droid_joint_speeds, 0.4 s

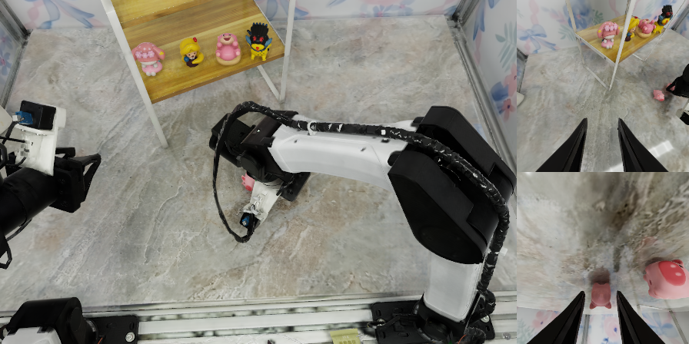R joints 50 112 76 -53 23 -93, 279 -71 29, 31 -24 -92, 60 80 -1, 42. L joints 1 38 37 -35 17 12, 251 261 195, 78 -28 -57, -34 -94 -1, 45. Camera -41 -4 701, 45 -2 -89, -5 -100 0

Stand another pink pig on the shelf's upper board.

[-0.02, 0.01, -0.03, 0.01, 0.00, 0.00, 0.60, 0.00, 0.00, 0.00, 0.00, 0.00, 0.00, 0.51]
